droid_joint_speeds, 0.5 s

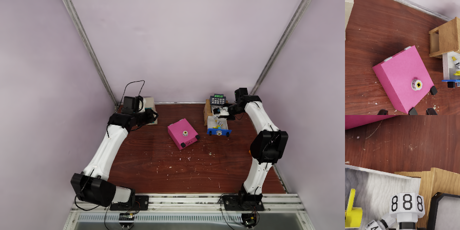R joints 0 114 110 -65 -29 -97, 459 -234 182, 32 48 -82, 91 8 41, 17. L joints -12 80 85 -47 19 -30, 368 174 289, 61 -46 -65, -4 -83 55, 35. Camera -112 59 873, 64 1 -77, 0 -100 -2

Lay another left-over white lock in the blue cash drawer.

[-0.01, 0.00, -0.16, 0.09, 0.01, -0.02, 1.00, 0.00, 0.00, 0.00, 0.00, 0.00, 0.00, 0.63]
